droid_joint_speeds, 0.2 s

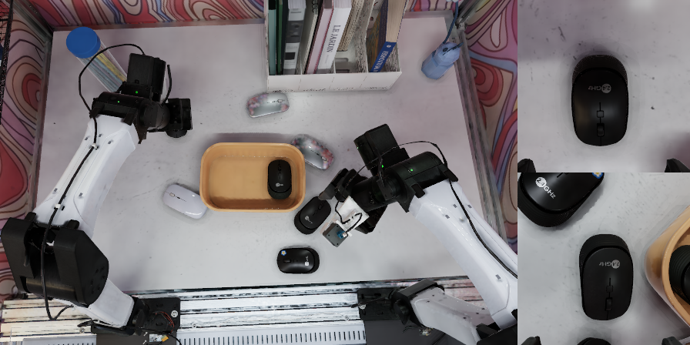R joints 21 85 61 -64 -25 -114, 211 -152 109, -11 40 -91, 72 66 20, 72. L joints -13 111 89 -47 -4 -13, 440 216 101, 35 0 -93, 2 -100 1, 83. Camera 131 17 834, 22 -1 -97, -4 -100 0

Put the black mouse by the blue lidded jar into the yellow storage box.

[0.00, 0.00, 0.00, 0.00, 0.00, 0.00, 0.23, 0.02, 0.23, -0.03, 0.20, 0.03, 0.01, 0.08]
